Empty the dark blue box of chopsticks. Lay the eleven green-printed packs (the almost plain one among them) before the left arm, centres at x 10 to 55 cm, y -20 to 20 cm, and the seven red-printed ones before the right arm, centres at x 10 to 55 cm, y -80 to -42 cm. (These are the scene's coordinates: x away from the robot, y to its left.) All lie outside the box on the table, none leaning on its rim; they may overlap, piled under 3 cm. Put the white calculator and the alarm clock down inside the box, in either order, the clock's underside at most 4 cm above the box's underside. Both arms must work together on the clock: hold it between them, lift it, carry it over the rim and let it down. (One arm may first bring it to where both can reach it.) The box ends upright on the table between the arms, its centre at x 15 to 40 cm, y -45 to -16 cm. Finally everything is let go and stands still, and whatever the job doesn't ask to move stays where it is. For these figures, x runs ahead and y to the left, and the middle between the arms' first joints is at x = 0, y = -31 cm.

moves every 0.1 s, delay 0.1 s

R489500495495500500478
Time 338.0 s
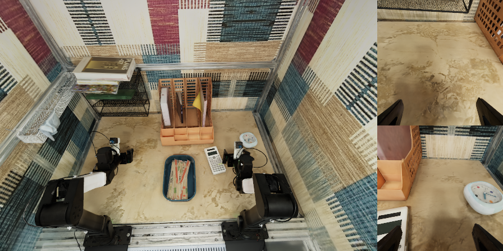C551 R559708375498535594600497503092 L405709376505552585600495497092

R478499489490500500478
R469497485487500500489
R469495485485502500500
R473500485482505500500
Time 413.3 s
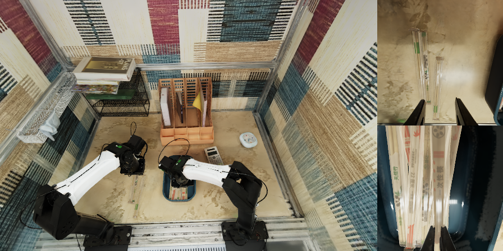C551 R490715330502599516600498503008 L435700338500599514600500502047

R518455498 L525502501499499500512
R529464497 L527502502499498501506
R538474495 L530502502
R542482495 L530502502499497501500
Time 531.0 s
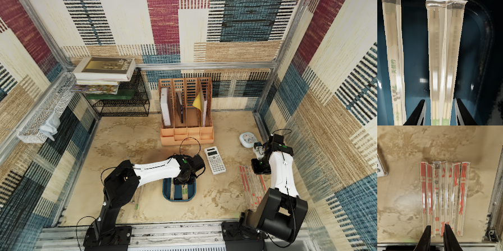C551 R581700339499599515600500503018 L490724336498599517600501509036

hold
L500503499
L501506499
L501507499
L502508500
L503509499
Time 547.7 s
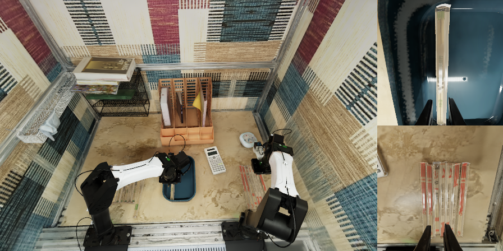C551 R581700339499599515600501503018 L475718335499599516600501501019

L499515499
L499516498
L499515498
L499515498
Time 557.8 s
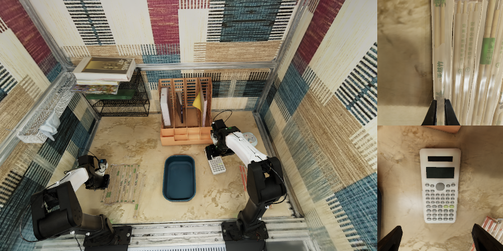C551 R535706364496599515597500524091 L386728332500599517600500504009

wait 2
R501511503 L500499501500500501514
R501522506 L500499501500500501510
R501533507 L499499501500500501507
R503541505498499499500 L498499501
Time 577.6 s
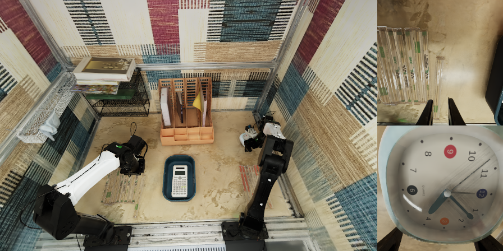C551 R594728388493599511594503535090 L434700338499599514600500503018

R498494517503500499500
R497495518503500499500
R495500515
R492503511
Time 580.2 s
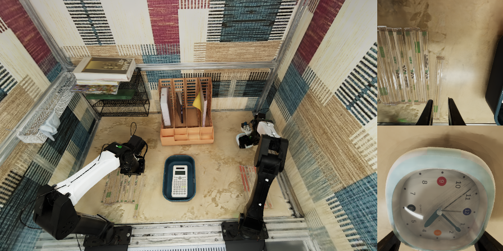C551 R585726391495599514597501526090 L434700338499599514600500503018

R475493475501517499490
R476493475501518499490
R477493474501518499490
R477493474501518499490
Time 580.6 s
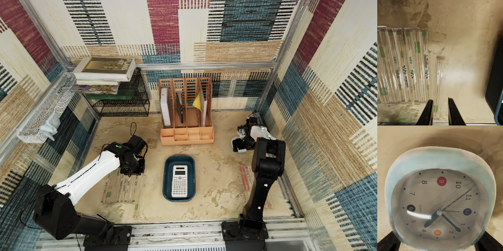C551 R574726383497599514600501510089 L434700338499599514600500503018

R477493474501518499490
R478493473502519499490
R479493473502519498490
R480493472502519498490
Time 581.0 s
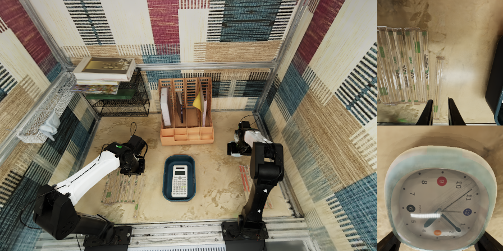C551 R566726375500599513600501494089 L434700338499599514600500503018

R480493473502519498490
R481493473502519498490
R482493473503519498490
R483493473503519498490
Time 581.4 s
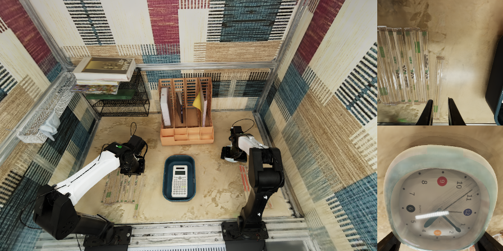C551 R557726366502599512598500479089 L434700338499599514600500503018

R484493472503519498490
R485492472503520498490 L512501500502503499540
R485493472503520498490 L524502499504506498540
R486493471503520497490 L534502499505508498540
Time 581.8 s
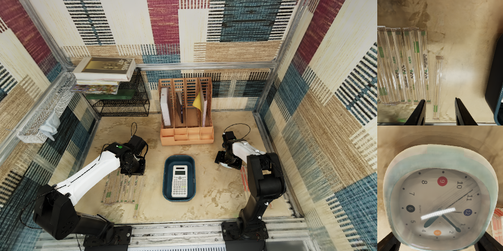C551 R549726358504599511593500464089 L437700337500599514600500499056

R488493470503520497490 L536504500506507497535
R489493469503521497490 L535504503507506497525
R491493469503521497490 L535504505508505497509
R491493469503521497490 L535504505509505498500
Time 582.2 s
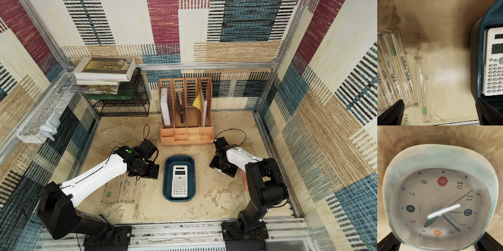C551 R542726348506599510587500450089 L449701335505598518599497488090

R492494469503521496490 L535504506509505498500
R499494478503517496490 L536503506509505497500
R506493488504512496490 L536501508510505497500
R512498496504508496490 L538499509510505496500
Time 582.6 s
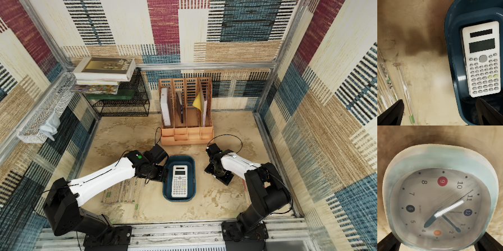C551 R537726342508599509580499440089 L459703334508597522598496479090

R513502498504505496490 L540498510511505496500
R512502499504503496514 L541496511511505495500
R512502498503503496500 L542495511512505494500
R513502497503502495500 L542495511511505494500
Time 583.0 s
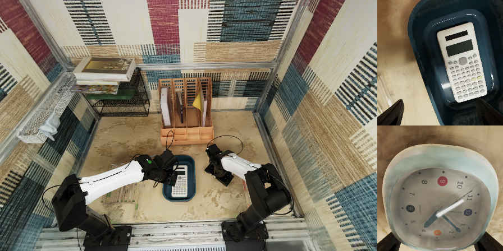C551 R537726341508599509577500436090 L470705333512596527595496470090

R512500498502502496500 L542494511511506494500
R508491494502502496500 L543494511511506494500
R503483489502502496500 L543494510511506494500
R501468489502501496500 L541494510511506495500
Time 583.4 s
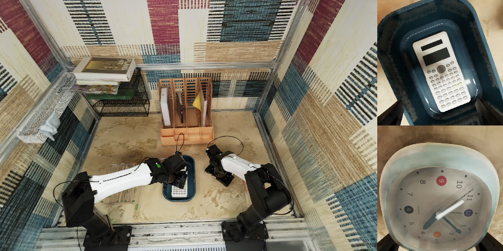C551 R537727341509599510576500436091 L482706333518593532593495462090

R500456490502501497500 L538494510511506495500
R502454495502501498500 L533493510510505495500
R512459504500502499500 L535493510510506495500
R521467508497502500500 L539494510510507495500
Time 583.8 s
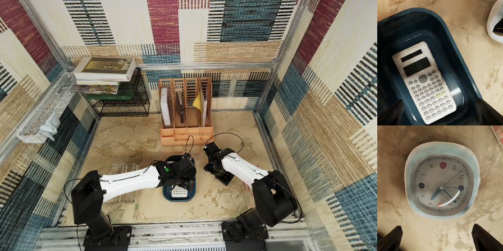C551 R535716340509599512576501435091 L492706333522591536590495456090

R528477514495502501500 L544494509511508495500
R528486517494500502500 L545495507511508494500
R525494517493498503500 L545494507511508494500
R523496518493497504500 L545493508511508494500
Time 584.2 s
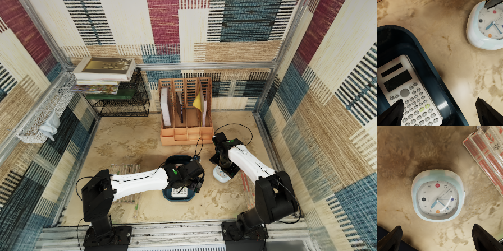C551 R543709346508599509572500431091 L503707333528588539585496448090

R523494520494497505500 L546492509511508494500
R522493521495497505500 L546493508511508494500
R520494519495497505500 L543493507511508494500
R517495515495496505500 L538493507510507494500
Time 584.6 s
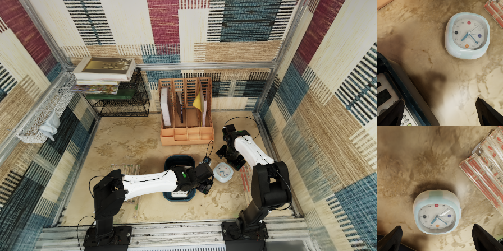C551 R551709354504600503570499429091 L515708333534584541580497440090

R514495512495496504500 L533493508509506494500
R509495505497496503500 L525492509508504495500
R504496500498497502500 L523491508507503495500
R501496496498497501500 L521492507507502496500
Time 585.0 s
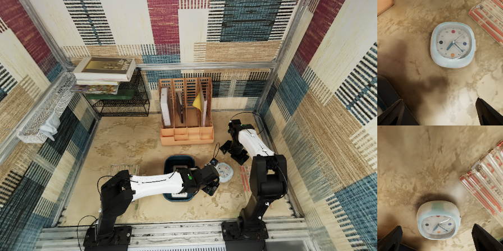C551 R555708359501600500571499430091 L522709333538582543576499435090

R501496497 L522492506506502496500
R501496498 L520493506506502496500
R501496499 L519494506506502496500
R501497499 L518494506506502496500
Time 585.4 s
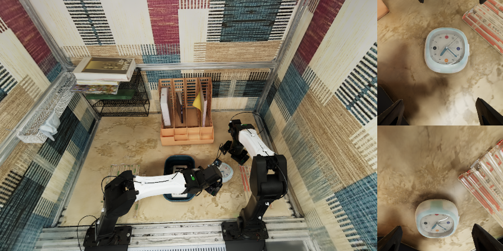C551 R555708359501600498572498431091 L526708333540580544574500433090

R501498499 L519494506505502496500
R501499500 L517493506505501496500
L514493506504501496500
L511493506504500496500
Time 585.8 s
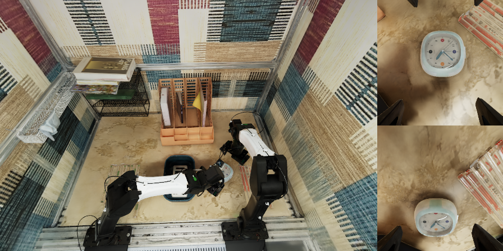C551 R555708358500600498573498431091 L528709333541580544572501431090

L510493506504500496500
L510493506504500496500
L509493506504500496500
L508494505503500497500
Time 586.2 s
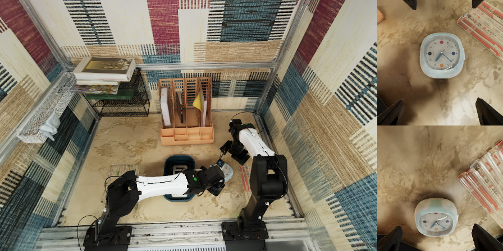C551 R555708358500600498573498431091 L529708333543578545572501431090

L506496503502500498500
L504498502
hold
hold
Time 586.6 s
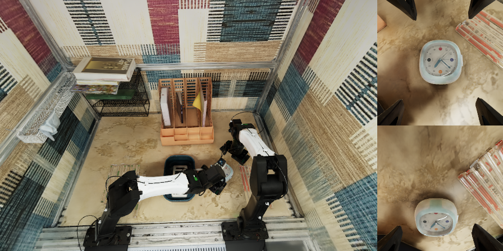C551 R555708358500600498573498431091 L531707334544577547572501431090

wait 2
R497508499496500505500 L502508504
R493517498492500509500 L506516509500499500500
R491526497490499511500 L507524512
R489531494489499511500 L507528514
